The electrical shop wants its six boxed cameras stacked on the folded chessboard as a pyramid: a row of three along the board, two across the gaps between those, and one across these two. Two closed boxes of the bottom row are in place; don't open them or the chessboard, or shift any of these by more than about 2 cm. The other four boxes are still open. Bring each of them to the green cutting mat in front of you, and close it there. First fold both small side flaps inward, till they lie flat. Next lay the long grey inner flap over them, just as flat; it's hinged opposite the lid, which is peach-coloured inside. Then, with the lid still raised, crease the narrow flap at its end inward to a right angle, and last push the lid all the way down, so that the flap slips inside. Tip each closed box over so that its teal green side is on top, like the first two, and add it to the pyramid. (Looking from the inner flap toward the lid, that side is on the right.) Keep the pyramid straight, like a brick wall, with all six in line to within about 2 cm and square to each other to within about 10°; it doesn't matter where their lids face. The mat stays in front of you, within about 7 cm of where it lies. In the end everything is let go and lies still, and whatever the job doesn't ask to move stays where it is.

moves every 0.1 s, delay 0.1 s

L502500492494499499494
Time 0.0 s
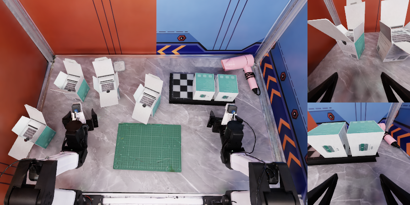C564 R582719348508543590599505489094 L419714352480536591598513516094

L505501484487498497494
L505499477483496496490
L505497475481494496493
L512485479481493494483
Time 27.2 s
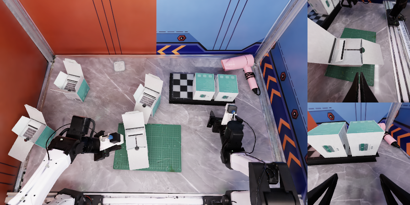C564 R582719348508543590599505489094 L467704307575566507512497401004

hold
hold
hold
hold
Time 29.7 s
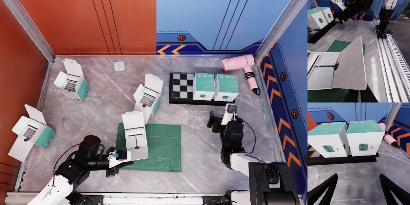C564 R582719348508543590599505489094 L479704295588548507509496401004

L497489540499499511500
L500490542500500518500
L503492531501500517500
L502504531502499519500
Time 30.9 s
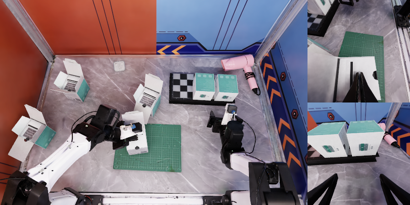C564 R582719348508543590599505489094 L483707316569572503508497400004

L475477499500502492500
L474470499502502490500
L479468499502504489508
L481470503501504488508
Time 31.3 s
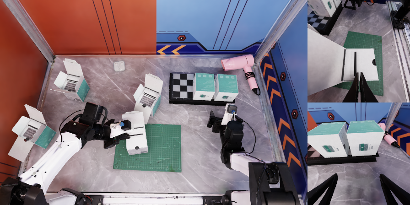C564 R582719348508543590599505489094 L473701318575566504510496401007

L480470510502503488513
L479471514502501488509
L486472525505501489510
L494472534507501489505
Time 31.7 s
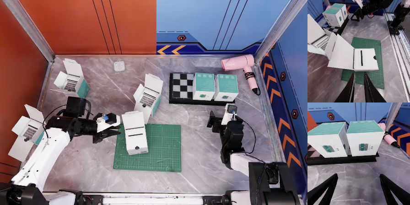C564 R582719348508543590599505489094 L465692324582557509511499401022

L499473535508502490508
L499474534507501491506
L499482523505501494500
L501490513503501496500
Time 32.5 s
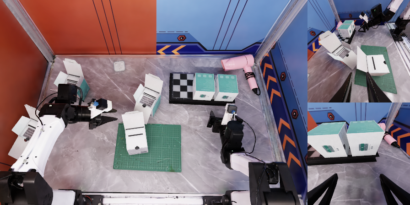C564 R582719348508543590599505489094 L464684334587547513511506401030

L501500504
L501500504
L501499503
L501499501
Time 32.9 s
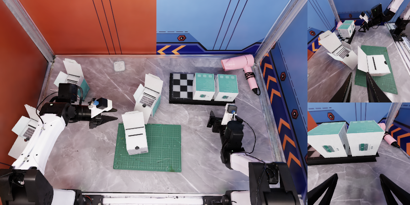C564 R582719348508543590599505489094 L465684335588547512511506401030

hold
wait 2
L513500509500497500500
L525500518501495500500
L525501518501494500500
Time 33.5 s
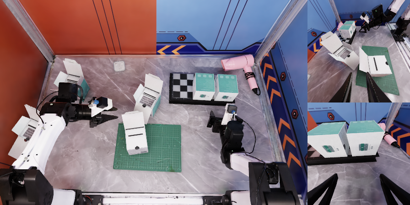C564 R582719348508543590599505489094 L468683337588546514511508401030

L528507513501495501494
L530513508500497502494
L521515501502498503478
L512514494503499504482
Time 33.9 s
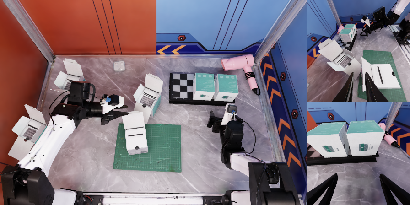C564 R582719348508543590599505489094 L479683338589544513509511401014

L500513496502497504492
L496507499502496503500
L496502503508497503500
L496500506514496504500
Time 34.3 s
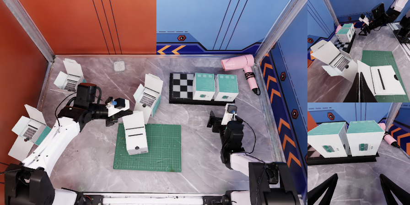C564 R582719348508543590599505489094 L479686337588545514509513401002

L496498509520496505500
L496495512524496505500
L496494512528497505500
L497493511532497505500
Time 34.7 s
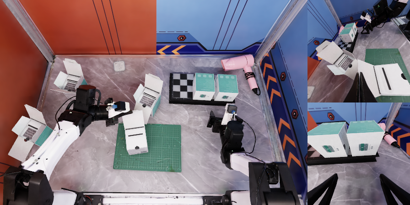C564 R582719348508543590599505489094 L479688339587545521510527404002

L497492510534497505500
L497490510535497505500
L497490510535497504500
L497489511536497504500
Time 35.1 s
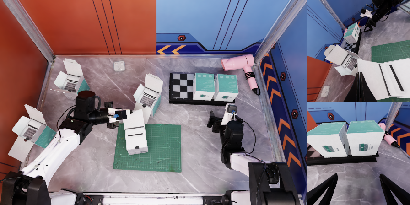C564 R582719348508543590599505489094 L479689339586541532508550414002

L497487510537497504500
L497486510537496504500
L497494505530497504500
L496502500523497504500
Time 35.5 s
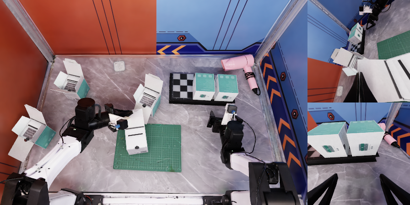C564 R582719348508543590599505489094 L479691339585534541506571430002

L496500500516497503500
L496500501510496503500
L496501502506496503520
L495502502505495502520
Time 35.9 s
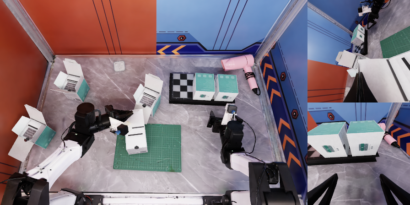C564 R582719348508543590599505489094 L479691339585530543505578438011

L496502501504496502511
L496501501503496501500
L497498501503497501500
L498496501503498500500
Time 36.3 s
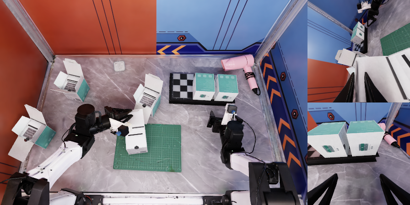C564 R582719348508543590599505489094 L478693339583530546505579439022

L491498495497500500500
L485502490492502499500
L480506484486504499500
L478510481483505499500
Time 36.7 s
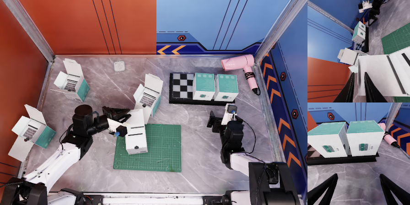C564 R582719348508543590599505489094 L474691338583530547506579439022

L472507482482504498500
L466500486482501497500
L472495490486501496500
L485502496485501497495
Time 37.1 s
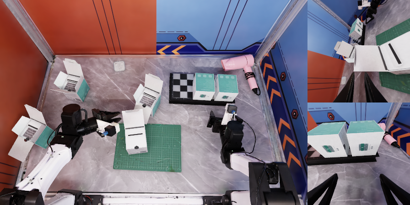C564 R582719348508543590599505489094 L463692337582536545508570429022

L498514501482501498500
L501522506478500498493
L500528509475499499495
L500527508475499499494
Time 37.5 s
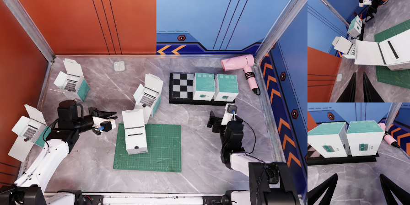C564 R582719348508543590599505489094 L463696338582542539508559420013

L499524506477498499500
L499521504480498498500
L499515501484498498500
L500512502487499498500
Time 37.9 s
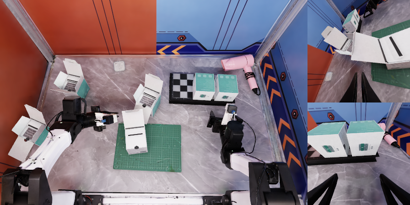C564 R582719348508543590599505489094 L463701341581548534508547412009

L500509504489499498500
L500509507489499498500
L500510507489499498500
L500511506489499498500
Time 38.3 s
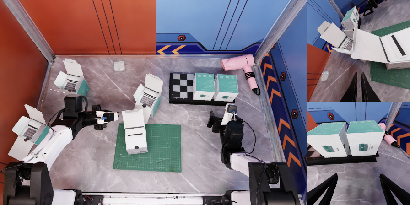C564 R582719348508543590599505489094 L463703343581550532509543410009

L500510505490499498500
L500508502491499498500
L500506501492499498500
L500504500492499498500
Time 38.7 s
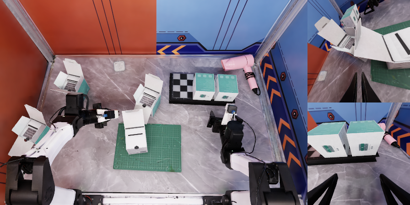C564 R582719348508543590599505489094 L463704344581551531509541409009

L500504500493499498500
L500504500493499498500
L500505500493499498500
L500504499494500498500
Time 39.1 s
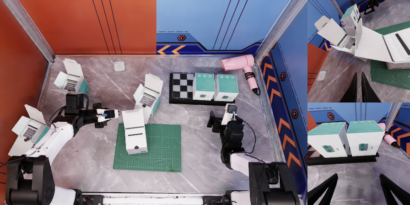C564 R582719348508543590599505489094 L463704344580551530510539408009

L500503499496500499500
hold
hold
hold
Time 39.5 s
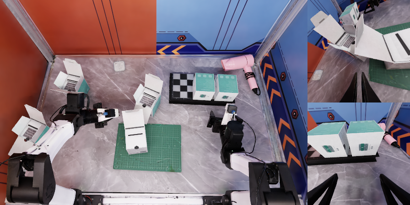C564 R582719348508543590599505489094 L463705344580552528510535407009

hold
hold
hold
hold
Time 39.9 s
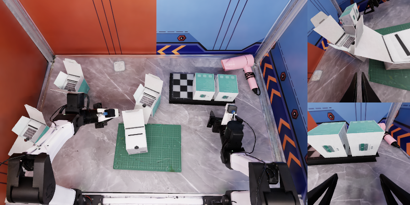C564 R582719348508543590599505489094 L463705344581552528510535407009

hold
L511497507501499500500
L522494514502497500500
L530499511499498501500
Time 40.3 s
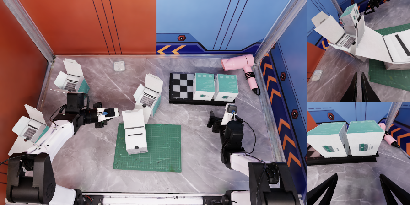C564 R582719348508543590599505489094 L464705345581551528511534407009

L533506504496498504500
L521502489492496508500
L510494476490493512500
L501487470490492514500
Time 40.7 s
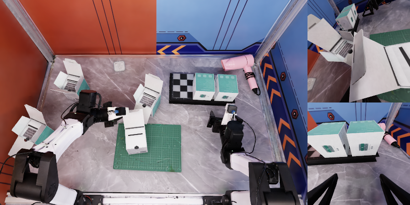C564 R582719348508543590599505489094 L474706342579557523509527404009

L501482462490492515500
L504486458489493517500
L502496464489494515500
L499497467490494514500
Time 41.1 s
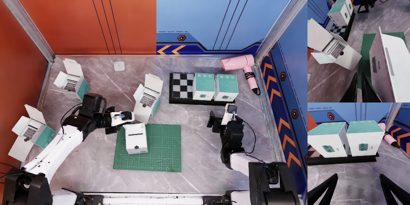C564 R582719348508543590599505489094 L477700331571568520509520402009

L497494470491493513500
L498487471493493513500
L500482471495494512500
L501499473493494515500
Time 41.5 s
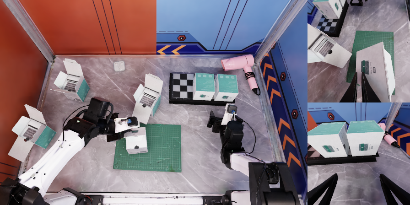C564 R582719348508543590599505489094 L479697322562577516510512401009

L501518474490493519500
L503529476488495521500
L504532480488497521500
L502525487492498517500
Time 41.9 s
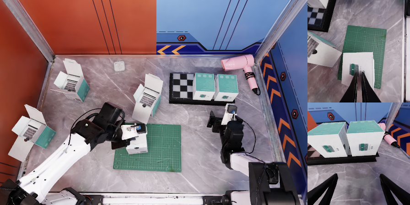C564 R582719348508543590599505489094 L482703314549587507510502401009

L501517491495498513500
L499513493499499509500
L499513495501500506500
L498509497501500505500
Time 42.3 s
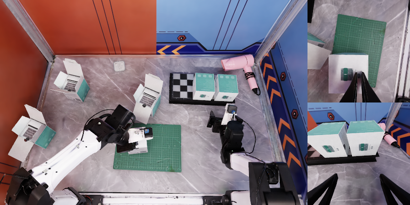C564 R582719348508543590599505489094 L484706312542591502510498401009

L497506497501500505500
L491503497498500511507
L485500497496500517507
L480497497495499522518
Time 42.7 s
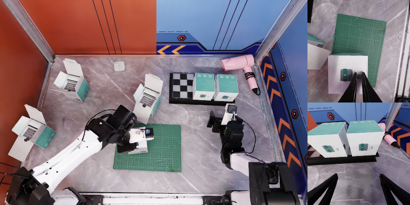C564 R582719348508543590599505489094 L484706312538593501510497401016

L476495495494499524514
L479496498496499525540
L483497502497500526533
L489499503498500521540
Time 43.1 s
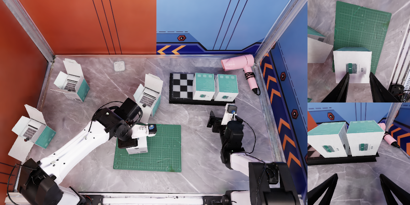C564 R582719348508543590599505489094 L482703315521598498511496401061

L492500503499501516532
L492500501500500512522
L494499501501501509506
L497499501501501508500
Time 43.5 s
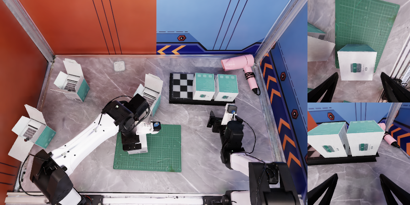C564 R582719348508543590599505489094 L483703317512599497512496401093

L499499502501501507500
L500500502501501507500
L498501501501501507500
L495501498501501506500
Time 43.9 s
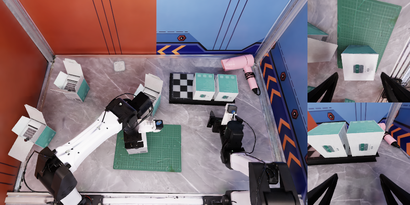C564 R582719348508543590599505489094 L485702319510599498511497401093

L494501497501501506500
L493501497501501505500
L494501497501501505500
L494501497501501505500
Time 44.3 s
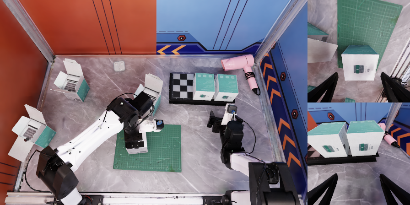C564 R582719348508543590599505489094 L484702319509600498511497401093

L495501497501501504500
L496501498
L497501499
L498501499
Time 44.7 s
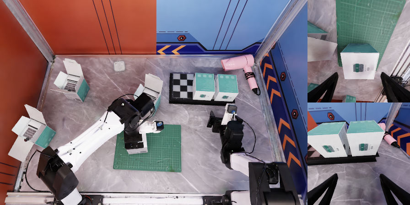C564 R582719348508543590599505489094 L483702318505600499510498401093

hold
hold
hold
hold
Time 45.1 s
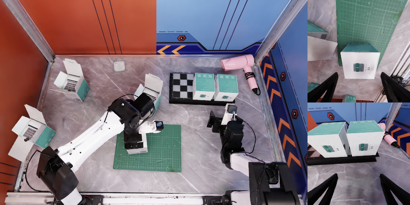C564 R582719348508543590599505489094 L483703318505600499511498401093

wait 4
L501505500498500501500
L502512499497500502500
L502511499497500502500
L502511499497500502500
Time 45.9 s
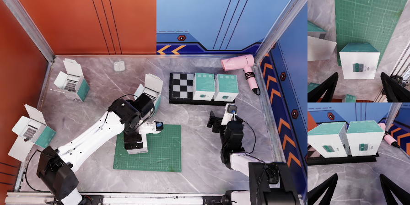C564 R582719348508543590599505489094 L483703318504600498510498401093

L502509500497500502500
L501508501
L501507501
L501505501
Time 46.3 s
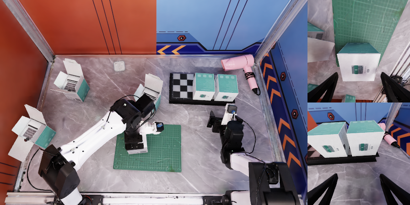C564 R582719348508543590599505489094 L483705318502600496511496401093

L501505501498500501500
L501506501
L505509506500500500500
L508510512503500499500
